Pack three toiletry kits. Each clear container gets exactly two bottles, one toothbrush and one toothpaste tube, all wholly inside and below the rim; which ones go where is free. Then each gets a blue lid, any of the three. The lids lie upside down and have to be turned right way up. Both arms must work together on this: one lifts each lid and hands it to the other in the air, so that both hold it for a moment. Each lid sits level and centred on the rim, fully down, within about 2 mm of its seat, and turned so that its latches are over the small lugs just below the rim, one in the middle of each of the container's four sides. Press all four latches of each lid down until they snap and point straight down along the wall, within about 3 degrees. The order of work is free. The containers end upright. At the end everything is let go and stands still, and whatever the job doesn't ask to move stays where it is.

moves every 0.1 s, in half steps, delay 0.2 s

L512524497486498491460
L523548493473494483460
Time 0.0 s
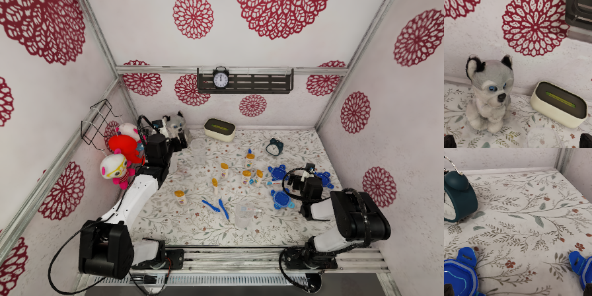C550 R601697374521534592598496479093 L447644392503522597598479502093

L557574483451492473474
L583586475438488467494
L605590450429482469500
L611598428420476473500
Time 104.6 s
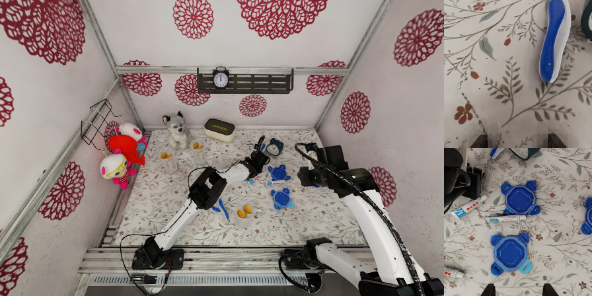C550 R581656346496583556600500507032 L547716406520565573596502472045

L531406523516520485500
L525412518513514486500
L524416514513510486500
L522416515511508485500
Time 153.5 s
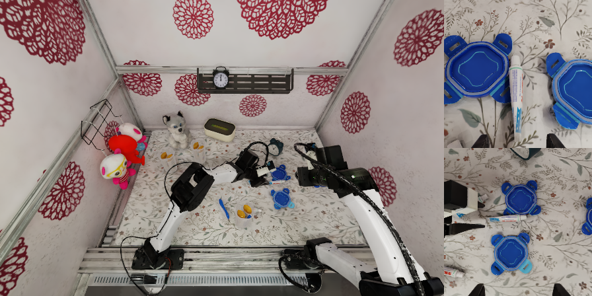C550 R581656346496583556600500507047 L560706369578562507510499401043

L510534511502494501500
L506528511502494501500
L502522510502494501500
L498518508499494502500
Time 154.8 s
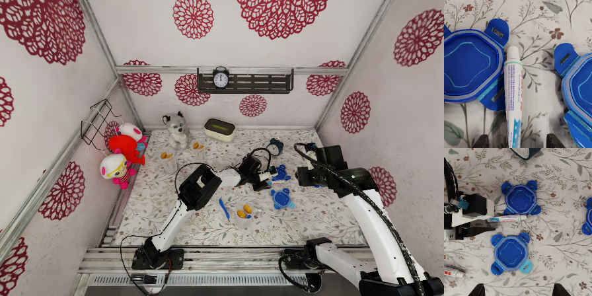C550 R581656346496583556600500507047 L563715370578562508511499401043

L496506498
L496504498
L498504499
L499502497
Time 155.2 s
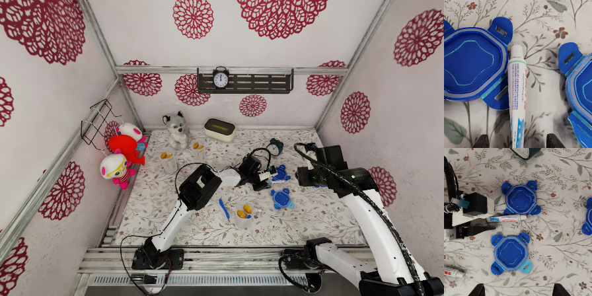C550 R581656346496583556600500507047 L563715370578562509512499401043

L498502499
L499502497
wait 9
L498502499499500502495
L498502499499500502495
L498502499499500502492
L498502499499500502492
L498500499500500500492
L498500499500500500492
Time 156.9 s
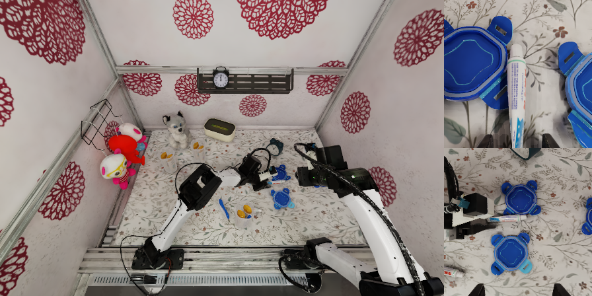C550 R581656346496583556600500507047 L563715370578562509512499401034

L500500500500500500492
L500498500500500500492
L499498502500500500492
L500498500500500500492
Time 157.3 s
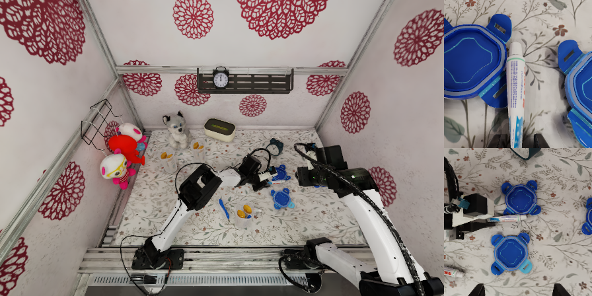C550 R581656346496583556600500507047 L563716370577563509512499401024

L500498500500500500492
L502498501500500500494
L499498502500500500495
L501498503500500500495
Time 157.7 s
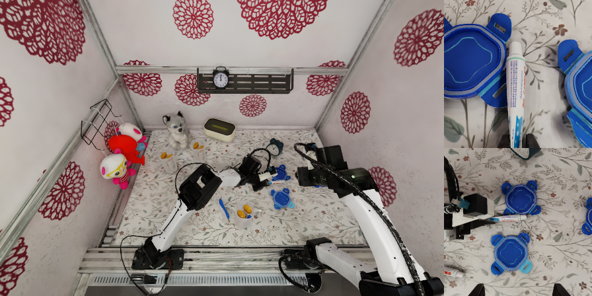C550 R581656346496583556600500507047 L563716370577563509512499401012

L501496503501500498495
L501496503
L501496503
L501496503
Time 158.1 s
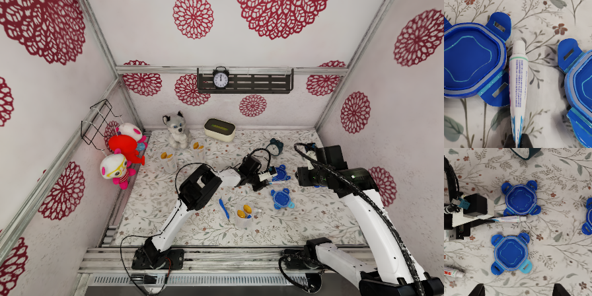C550 R581656346496583556600500507047 L563716370577563509512498401003

L502496501503500499506
hold
hold
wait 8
L499496497
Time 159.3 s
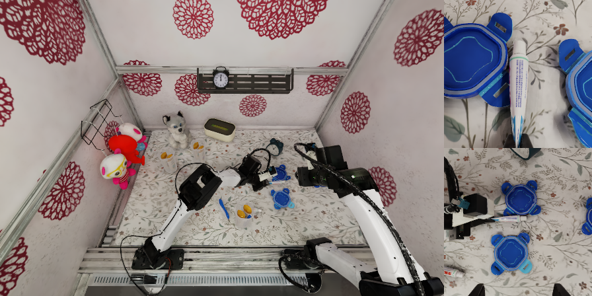C550 R581656346496583556600500507047 L563716370577563509513499401003

L495494491
L492492485
L487486481
L482480476496500505500
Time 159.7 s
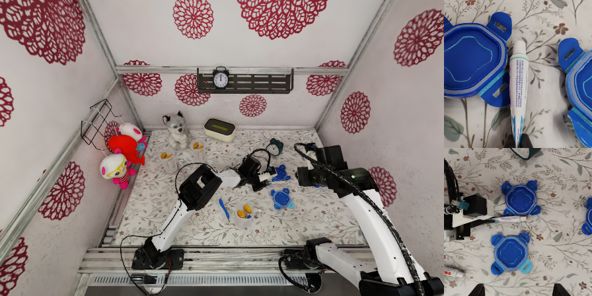C550 R581656346496583556600500507047 L562716370578562510513500401003

L483468481498500508500
L483456483502500510500
L485440491510502511500
L484432492516504514500
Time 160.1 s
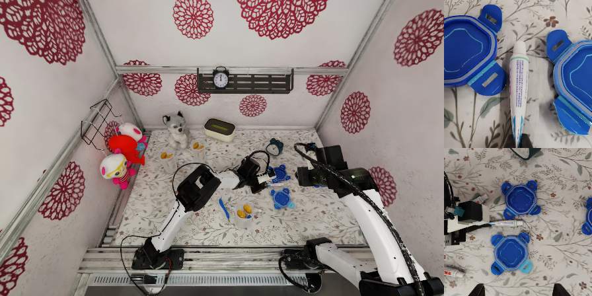C550 R581656346496583556600500507047 L560716367576564509512499401003

L477432493522506519500
L470438493526508525500
L458438487534512536500
L445434481541516548500
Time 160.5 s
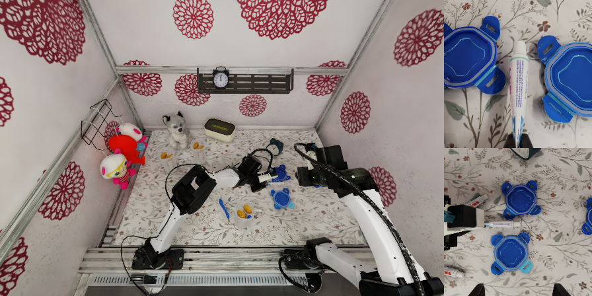C550 R581656346496583556600500507047 L559709365573568512511506401003

L425422471550526563500
L409410464556532573500
L390398457560542584500
L375394450560550592500
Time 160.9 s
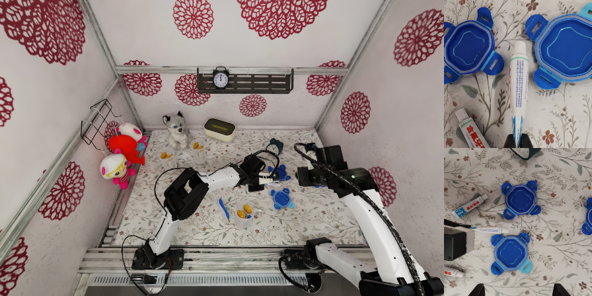C550 R581656346496583556600500507047 L552700361557580521496529404003

L368386447559556601500
L363382443557560604500
L367372440554562602500
L371362440551562599500
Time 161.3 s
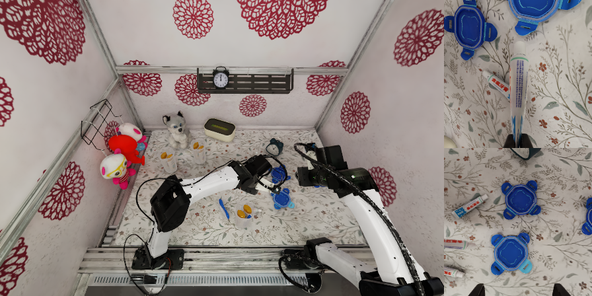C550 R581656346496583556600500507047 L539683352531588537458548423003

L386356437549560589500
L397356436546560581500
L415390431537554572500
L433422431530550567500
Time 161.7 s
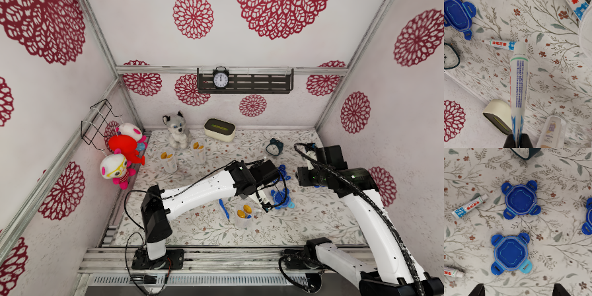C550 R581656346496583556600500507047 L529666342513584552423541452003

L450476441519538558500
L463512452512528550500
L468528474507514537500
L468538487503506526500
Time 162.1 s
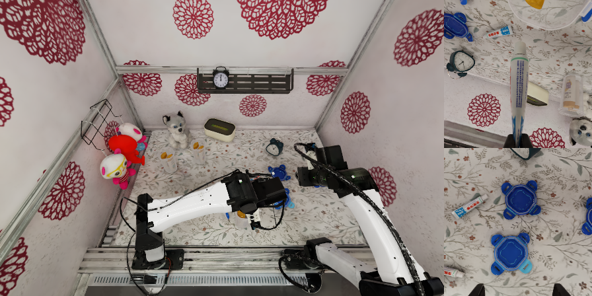C550 R581656346496583556600500507047 L523653329507577563404522484003

L470528497502500519500
L473516501503498512500
L479498503504498506500
L480494504504498506500
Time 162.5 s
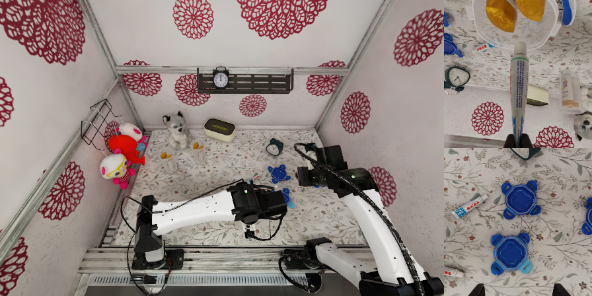C550 R581656346496583556600500507047 L521660325501577563401508491003

L480490504502498505500
L481488502502498505500
L481488502
L481488502
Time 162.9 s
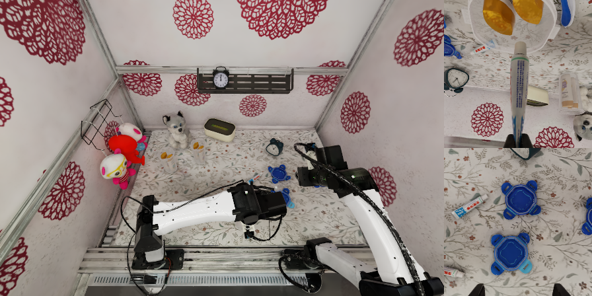C550 R581656346496583556600500507047 L521661325500577563401508491003

L483488503
L486490502
L489490499
L496492500
L497494501
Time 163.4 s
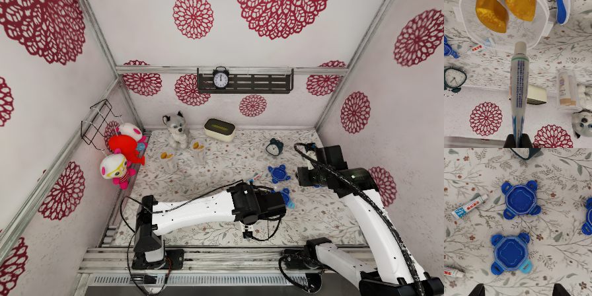C550 R581656346496583556600500507047 L519661325499577564401506491003

hold
hold
hold
L502500501502494496500
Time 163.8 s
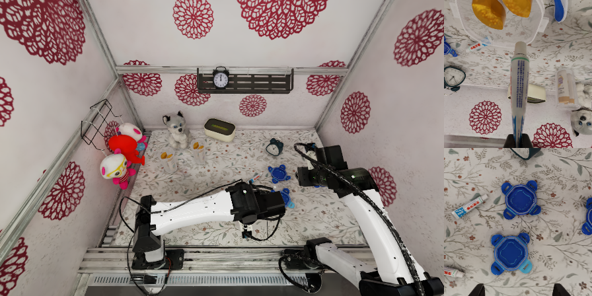C550 R581656346496583556600500507047 L519660325498577564401506491003

L499500502503490495500
L501498503503486493500
L503500504504486491500
L507508503503488493500
L512516503503490495500
L514528504503494495500
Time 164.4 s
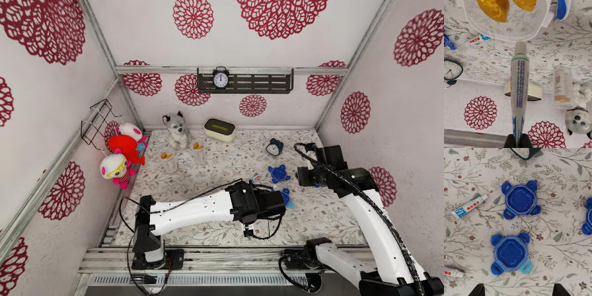C550 R581656346496583556600500507047 L519658326498576565401509487003

L516540503
L516556503
L515560501
L517566501498498499500
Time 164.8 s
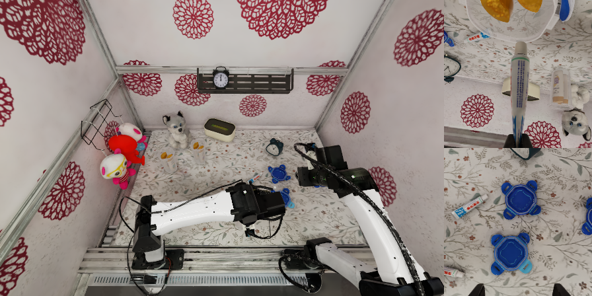C550 R581656346496583556600500507047 L519660326498575566402512483003

L516570503
L519576502496498500500
L519584502494500504500
L520588500493500506500
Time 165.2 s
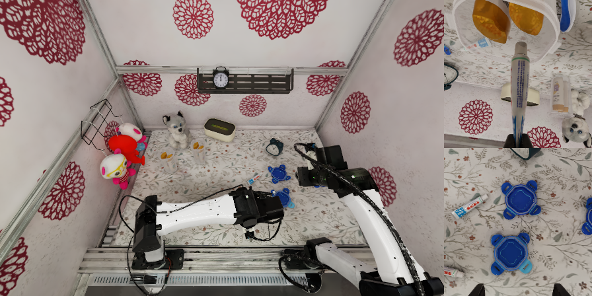C550 R581656346496583556600500507047 L519668326497575566402511483003

L518598500491500509500
L514598498490500511500
L510590498490500511500
L504574497491500509500
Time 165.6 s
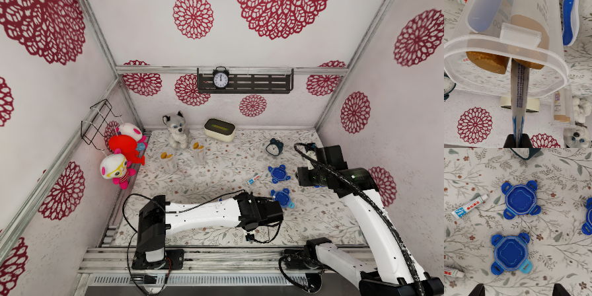C550 R581656346496583556600500507047 L521677327495575566402509483003

L499562497491500509500
L499550497492498507500
L499544497492498507500
L497542496492498507500
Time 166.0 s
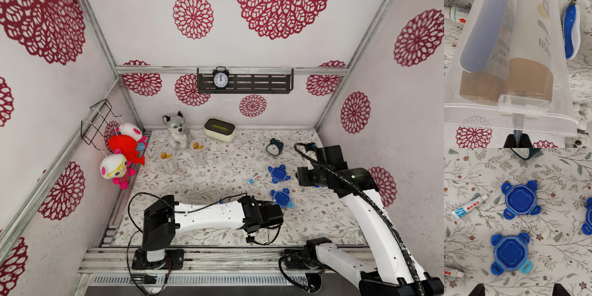C550 R581656346496583556600500507047 L522683327494576565402506483003

L499538497493500506500
L498536499493500506500
L496536498493498506500
L496532498495498506500
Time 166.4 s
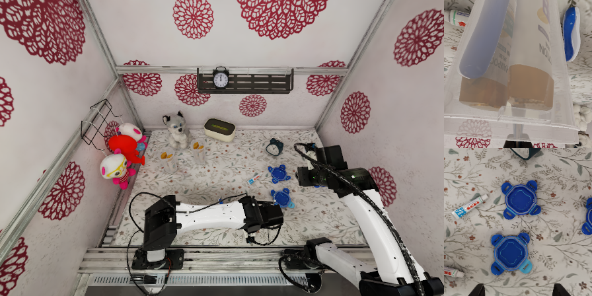C550 R581656346496583556600500507047 L522684327494577564402506483003

L496522498496500505500
L498510499
hold
hold
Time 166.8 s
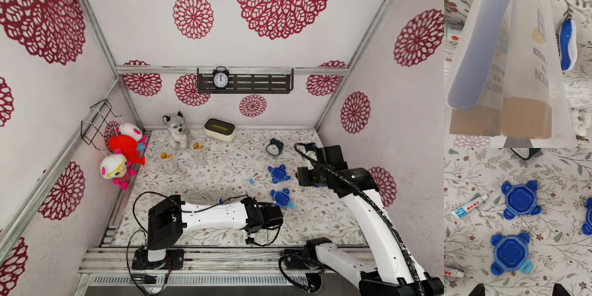C550 R581656346496583556600500507047 L522688326491578562402503483003

hold
hold
L500498500502500501514
L500498500502500501512
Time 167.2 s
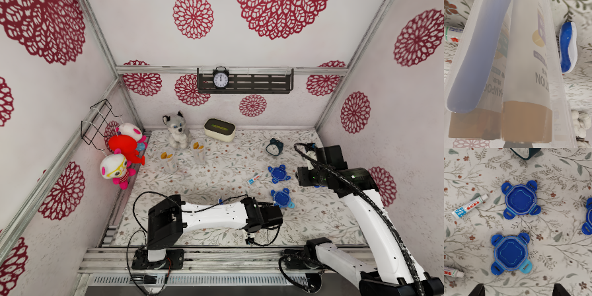C550 R581656346496583556600500507047 L522689326491578562402503482003

L500498500502500501507
hold
hold
hold
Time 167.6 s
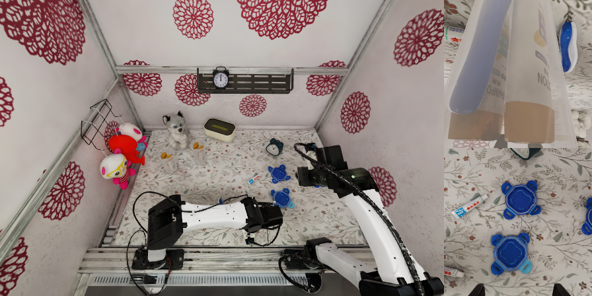C550 R581656346496583556600500507047 L522688326491578562402503482015

L498498499
L496498498
L494492499500500504500
L490488498
L488472497
L491456496498498504500
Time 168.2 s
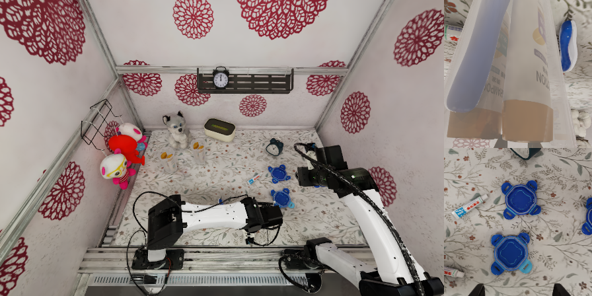C550 R581656346496583556600500507047 L521688327491578562402502482015

L492436503496492494500
L490424507496486485500
L476422522492470470500
L464418534490458456500
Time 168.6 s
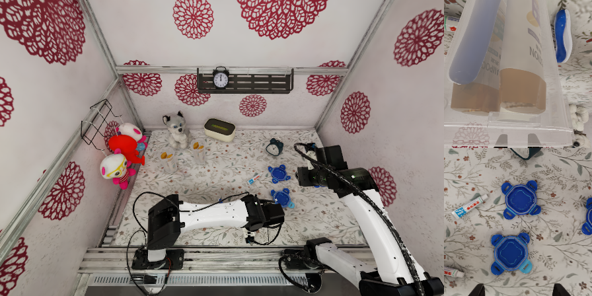C550 R581656346496583556600500507047 L521683327490578562402502481015

R484504506496500505500 L446414550488438437500
R470508512490498507500 L433414557488426426500
R433518524481494511500 L414418561485414418500
R402520534476492513500 L403426561485406415500
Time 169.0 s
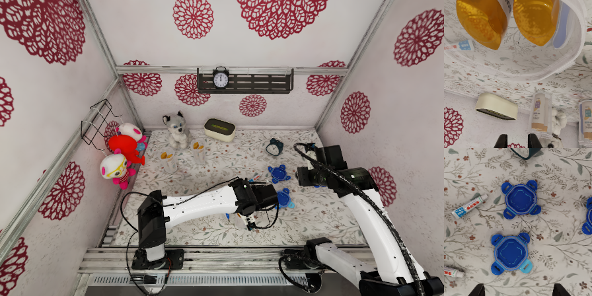C550 R580656347495583555600500507047 L515672334492582557411519459015

R366530536470488512500 L389440552485402415500
R346542532464488512500 L387452544485400415500
R337550514463490507500 L386460531487398414500
R336556500463490503500 L389460525490398413500
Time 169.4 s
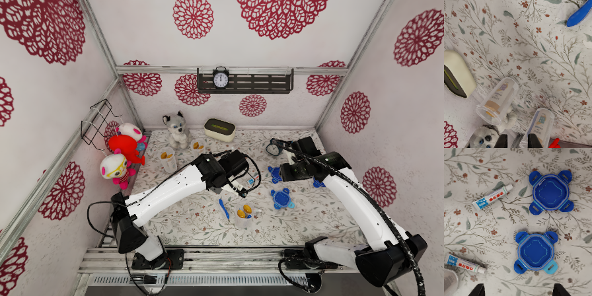C550 R564663352489591540599505516047 L496660347497586551454544423015

R344566480466492497500 L394460514493398411500
R350570467468492494500 L399460508498398411500
R368568456473494492500 L403464499500398410500
R382566451476494489500 L409466492504400411500
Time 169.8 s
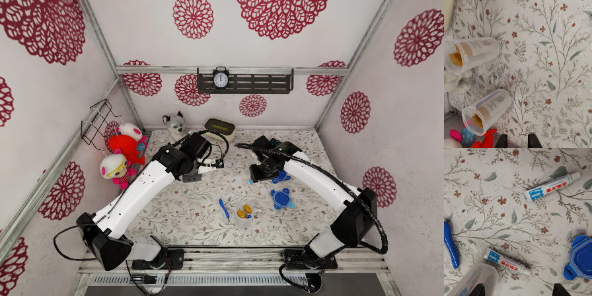C550 R536675353487597520597507525047 L472654352502588548520546414015

R409556453481496489500 L412480485505400414500
R427546459485496491500 L417490479504402416500
R448536465488498492500 L431504477504412425500
R457528469490500493500 L443512475506424436500
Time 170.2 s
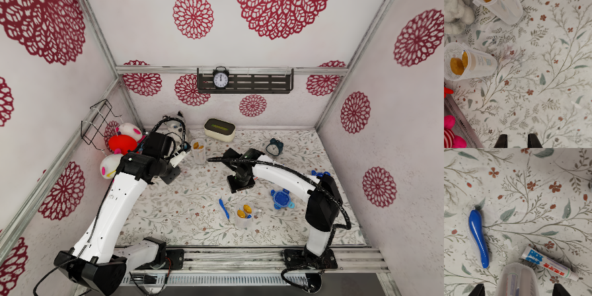C550 R517687346492599508595505532047 L451652350506586550577528443015

R464524472492500494500 L466514484506448454500
R467522471493500492500 L479510492508464468500
R472524471493500492500 L496498505509484480500
R472524469493500492500 L504490511512494488500
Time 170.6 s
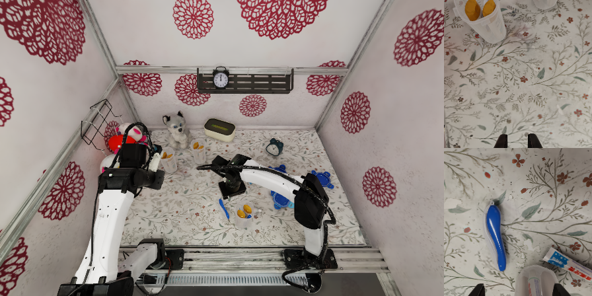C550 R510693342495600504594503534047 L439656344507586551598504480015

R476524471493498492500 L507484514512500493500
R477522474493498492500 L508484515514500493500
R483514479494498493500 L507484514513502495500
R490510484496500494500 L507484514513502495500
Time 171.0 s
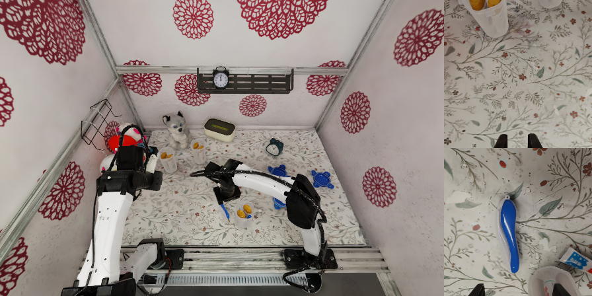C550 R505697338498600502594502535047 L438658343508586551599500485015

R497504488496500494500 L505486513511502496500
R500502491495502496500 L504490511508500497500
R501502494 L502496505
R502502492
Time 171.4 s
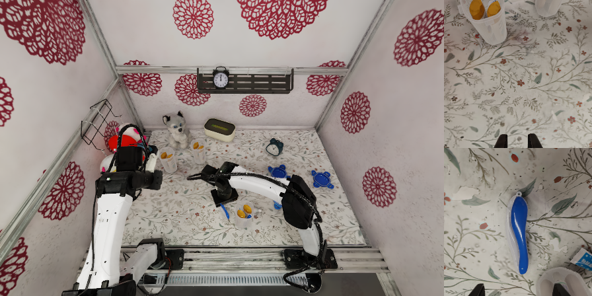C550 R503699336498600501593502536047 L438656344509583555599499484015

R502502492
R501502494
R503502495
R503500495
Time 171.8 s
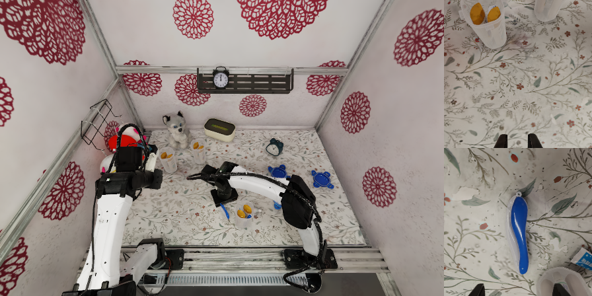C550 R503699336499600500593501536047 L439655345510582556599499485015

R503500495
hold
hold
hold
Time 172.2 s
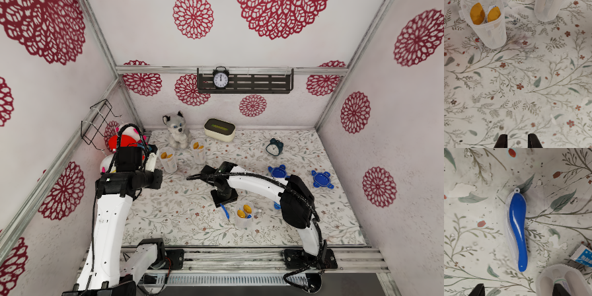C550 R503699335500600499594500535047 L439655345510582556599499485015

hold
R494506504503498504500
R488512507505496504500
R487530509504494506500
R487550509504490506500
R494568504501490503500
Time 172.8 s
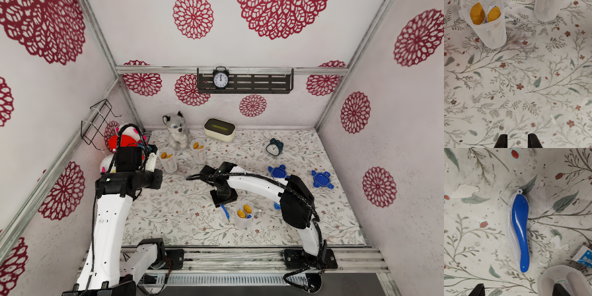C550 R502699336499600500593501535047 L439655345510582556599499485015

R496576503502490501500
R499570502500490500500
R499562502501492503500
R499550502501494503500
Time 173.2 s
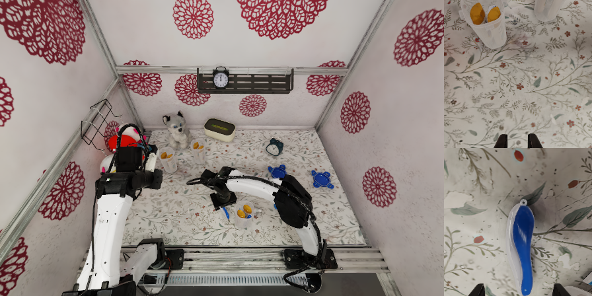C550 R502708336500600499593501538047 L439655345510582556599499485015

R503544499500494500500
R503532499
R506526496
R506520496
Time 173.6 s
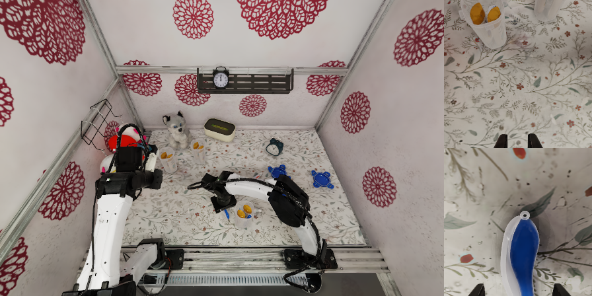C550 R502715336500600499592501539047 L439655345510582556599499485015

R506514496
R504510497
R505510498
R506510496
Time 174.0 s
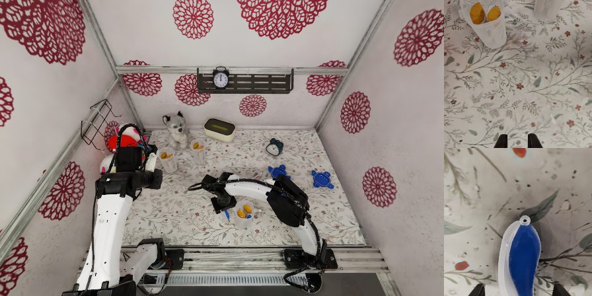C550 R503716336500600499592501539047 L439655345510582556599499485015

R506510496
R505508498
hold
hold
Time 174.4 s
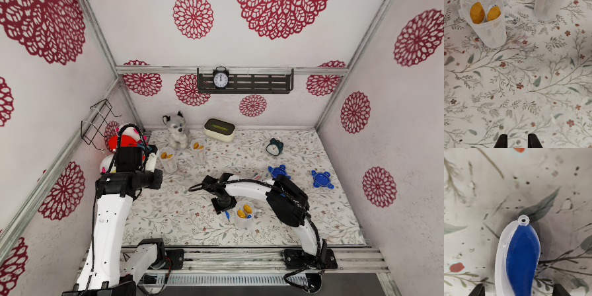C550 R503717335500600499592500540047 L439656345510582556599499485015

R500498500500500500495
R500498500498502499495
R500498500498502499492
R500498500498502499492
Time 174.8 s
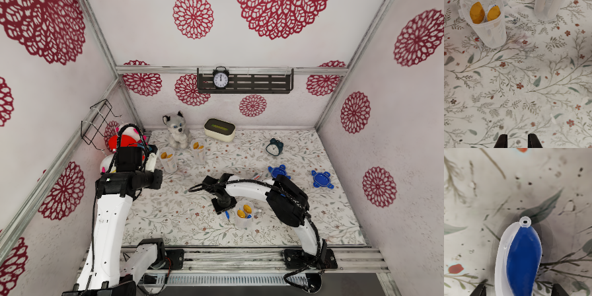C550 R503718335500600499591501541044 L439656345510582556599499485015

R500498500499502497492
R500498500501502498492
R499498502500502500492
R499498502500500500492
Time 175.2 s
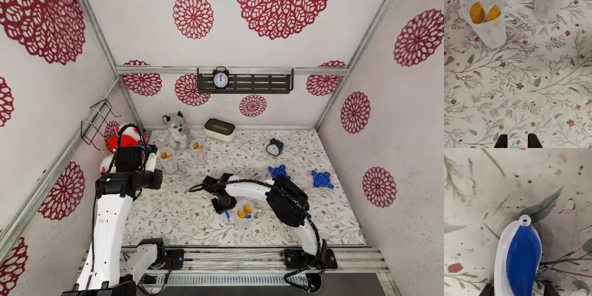C550 R503718335500600499591501541034 L439656345510582556599499485015

R497498501500500500492
R499500502500500500492
R500500500500500500492
R500502500500500500495
